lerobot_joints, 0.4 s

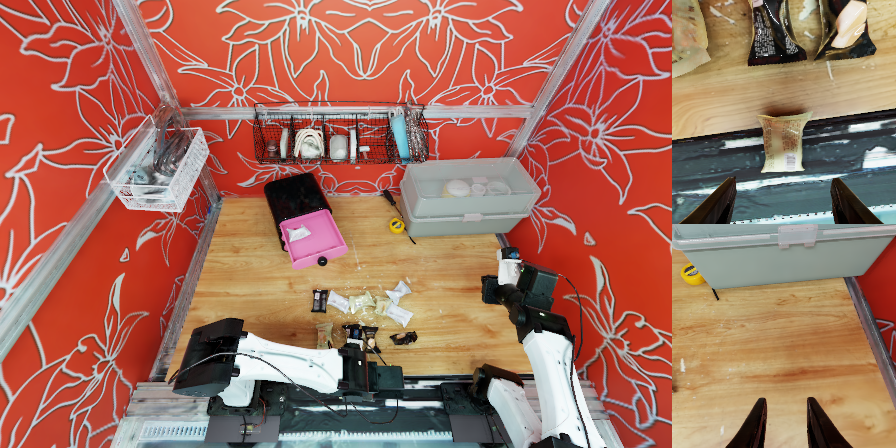R joints -17 45 35 -30 -9 -8, 265 -360 161, 76 -8 -64, -10 -100 0, 31. L joints -91 90 60 -59 -12 -83, 30 35 72, 19 -3 -98, -13 -99 1, 65. Camera -122 69 874, 64 0 -77, 0 -100 -1
{"right_j1.pos": -17.3, "right_j2.pos": 45.1, "right_j3.pos": 34.6, "right_j4.pos": -30.0, "right_j5.pos": -9.5, "right_j6.pos": -8.2, "right_grip.pos": 34, "left_j1.pos": -90.7, "left_j2.pos": 89.6, "left_j3.pos": 60.2, "left_j4.pos": -58.6, "left_j5.pos": -11.5, "left_j6.pos": -82.7, "left_grip.pos": 70}

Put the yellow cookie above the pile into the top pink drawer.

{"right_j1.pos": -17.3, "right_j2.pos": 45.1, "right_j3.pos": 34.6, "right_j4.pos": -30.0, "right_j5.pos": -9.4, "right_j6.pos": -8.2, "right_grip.pos": 33, "left_j1.pos": -90.7, "left_j2.pos": 89.3, "left_j3.pos": 60.4, "left_j4.pos": -59.2, "left_j5.pos": -11.5, "left_j6.pos": -82.7, "left_grip.pos": 71}
